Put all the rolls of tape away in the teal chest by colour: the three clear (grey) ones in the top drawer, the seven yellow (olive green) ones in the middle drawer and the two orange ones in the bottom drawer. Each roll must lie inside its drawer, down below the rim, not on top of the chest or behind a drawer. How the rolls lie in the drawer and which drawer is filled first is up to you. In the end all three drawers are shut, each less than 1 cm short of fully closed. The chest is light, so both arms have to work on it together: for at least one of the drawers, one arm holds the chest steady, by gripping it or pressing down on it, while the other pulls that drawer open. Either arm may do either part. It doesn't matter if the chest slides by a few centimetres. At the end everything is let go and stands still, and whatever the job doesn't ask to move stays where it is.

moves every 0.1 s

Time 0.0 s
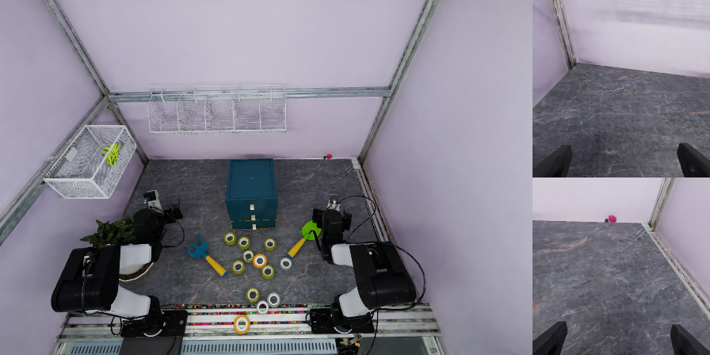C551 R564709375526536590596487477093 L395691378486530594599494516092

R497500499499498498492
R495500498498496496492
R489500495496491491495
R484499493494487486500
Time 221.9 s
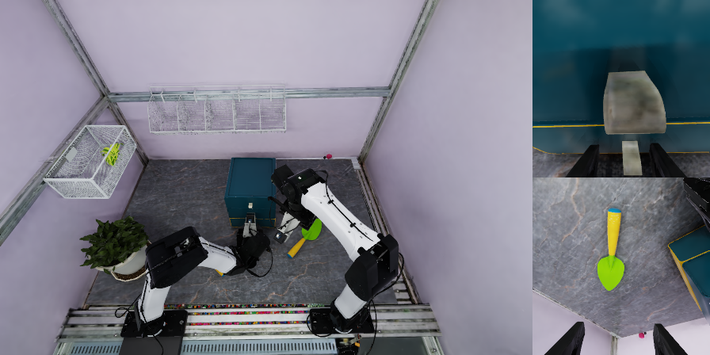C551 R531678351511598513419501558062 L481713365497542591600507500045

L507496498500503495500
L506496489501503495500
L505487475501502495500
L502478464501502495500
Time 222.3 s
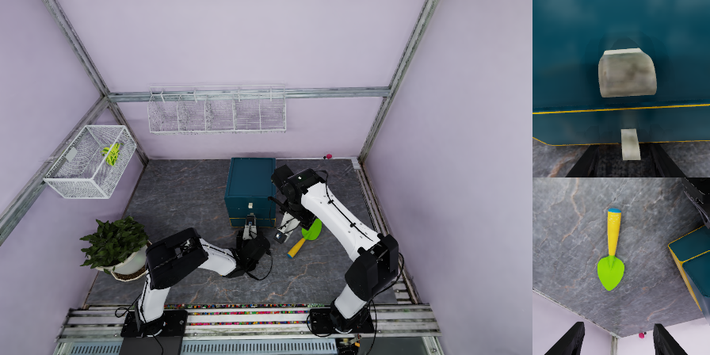C551 R531678351511598513419501558062 L482714361498543590600508498045

L502466464501501494500
L499460470502499493500
L495473484501498495500
L492489492500498498500
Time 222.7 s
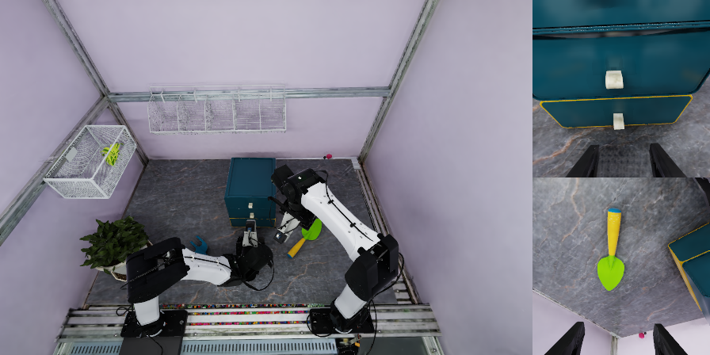C551 R531678351511598513419501558062 L484704353501540592600504497045

L492499496
L494499497
L496498498
L498496499
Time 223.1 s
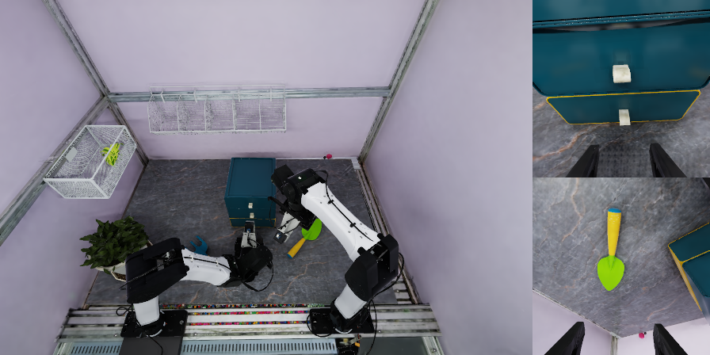C551 R531678351511598513419501558062 L482705352500541591600505498045

L499495499
L501494500
L501496500
hold
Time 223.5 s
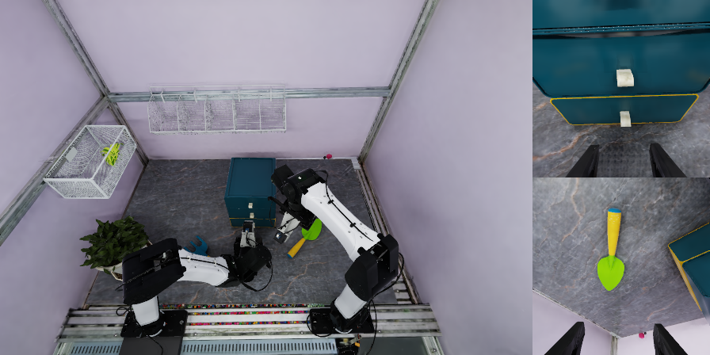C551 R531678351511598513419501558062 L482704352500541591600503498045

hold
hold
hold
hold
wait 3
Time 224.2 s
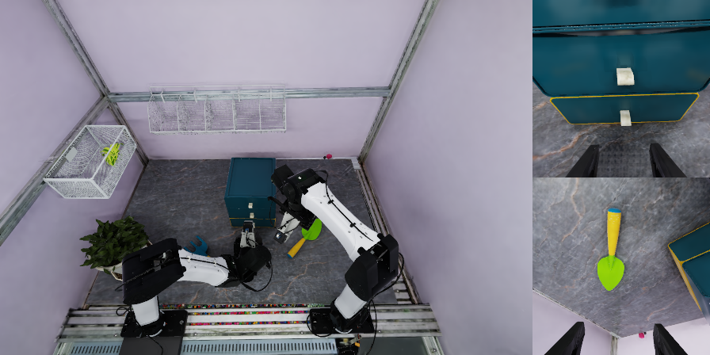C551 R531678351511598513419501558062 L482704352501541591600503498045

hold
hold
hold
hold
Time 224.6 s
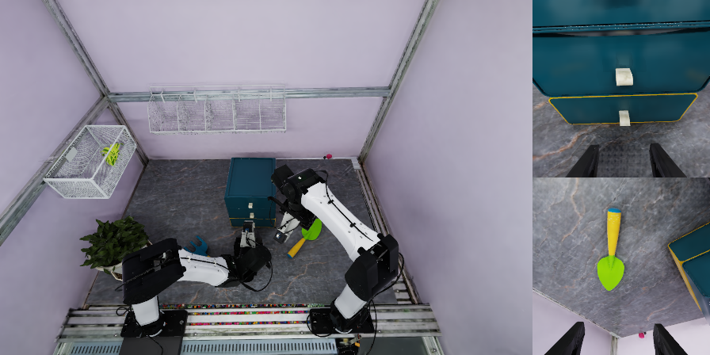C551 R531678351511598513419501558062 L482704352501541591600503498045

hold
hold
hold
hold
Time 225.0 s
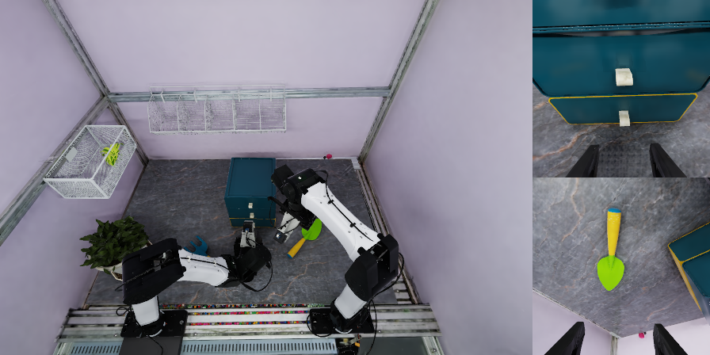C551 R531678351511598513419501558062 L482704352501541591600503498045

done
